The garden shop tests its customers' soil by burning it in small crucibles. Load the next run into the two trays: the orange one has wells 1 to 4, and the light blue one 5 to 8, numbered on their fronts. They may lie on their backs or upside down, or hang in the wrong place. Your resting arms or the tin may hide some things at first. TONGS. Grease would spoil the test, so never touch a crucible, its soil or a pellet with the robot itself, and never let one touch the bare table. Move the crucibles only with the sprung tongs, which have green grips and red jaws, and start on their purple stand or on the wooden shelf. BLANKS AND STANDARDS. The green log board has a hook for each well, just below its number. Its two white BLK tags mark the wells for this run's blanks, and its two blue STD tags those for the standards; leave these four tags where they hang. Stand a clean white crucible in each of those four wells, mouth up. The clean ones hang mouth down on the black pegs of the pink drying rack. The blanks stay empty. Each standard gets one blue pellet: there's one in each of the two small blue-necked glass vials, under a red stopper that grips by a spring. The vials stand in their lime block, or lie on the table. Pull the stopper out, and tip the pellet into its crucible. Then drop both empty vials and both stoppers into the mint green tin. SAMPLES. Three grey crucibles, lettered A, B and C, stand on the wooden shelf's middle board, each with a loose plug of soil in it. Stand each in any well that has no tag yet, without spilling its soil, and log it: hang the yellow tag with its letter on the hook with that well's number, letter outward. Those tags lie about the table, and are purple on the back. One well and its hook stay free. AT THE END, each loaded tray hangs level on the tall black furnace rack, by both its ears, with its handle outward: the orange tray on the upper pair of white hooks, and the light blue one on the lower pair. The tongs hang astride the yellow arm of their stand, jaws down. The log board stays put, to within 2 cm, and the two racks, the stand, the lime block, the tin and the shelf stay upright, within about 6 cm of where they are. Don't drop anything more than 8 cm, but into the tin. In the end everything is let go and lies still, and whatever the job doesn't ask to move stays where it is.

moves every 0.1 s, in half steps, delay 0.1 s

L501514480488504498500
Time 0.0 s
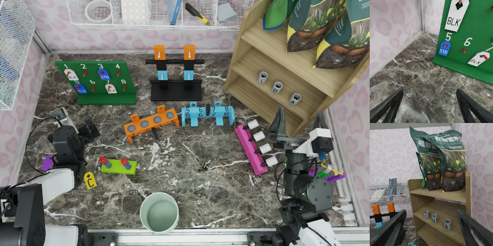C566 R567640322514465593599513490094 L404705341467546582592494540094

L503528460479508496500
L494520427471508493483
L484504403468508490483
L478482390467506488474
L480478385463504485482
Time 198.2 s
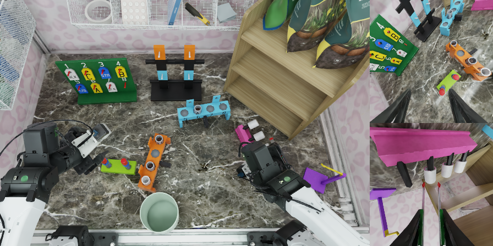C566 R577696309541560569448454571037 L440677311534573559564528428066

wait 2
R497502499
R496504500500498500500
R491508499
R489512500499496498500
R487512499502498499500
R486510497
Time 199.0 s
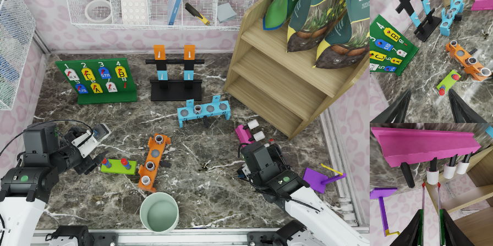C566 R577697309542560568446456572037 L440677311534573559564528428066

R482510492503502501500
R478510489503506501500
R473512487
R470508491502504504500
R468506496502500506500
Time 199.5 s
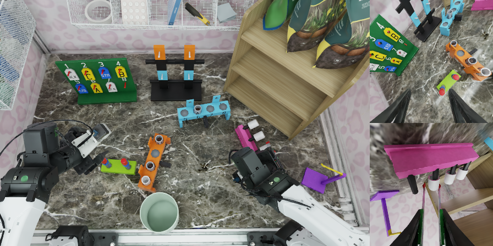C566 R574700307543559568445457572037 L440677311534573559564528428066

R470506500503498507500
R477502503503500507500
R484498504505500507500
R487496505504502505500
R489496505504500505500
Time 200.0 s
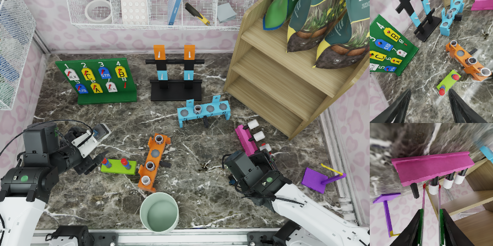C566 R571701306542560568444457571037 L440677311534573559564528428066

R489494505
R490494506504500505500
R490494506
R492494506
R493494505
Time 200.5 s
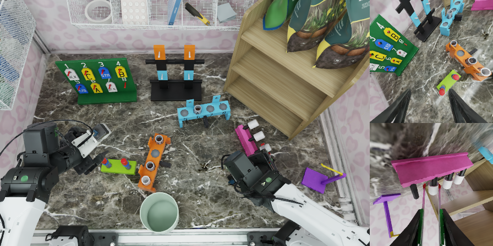C566 R570701306541560569445456571037 L440677311534573559564528428066

R495496504
hold
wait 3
R499502498
R496504495
R495506493
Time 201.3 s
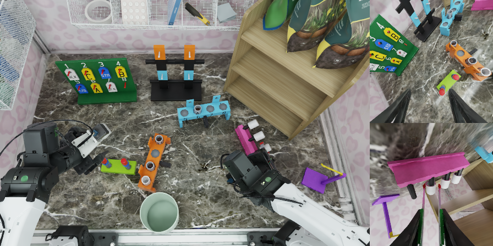C566 R569701307540560569445455571037 L440677311534573559564528428066

R495506493
R500504494
R504502494
R507502495
R507502495
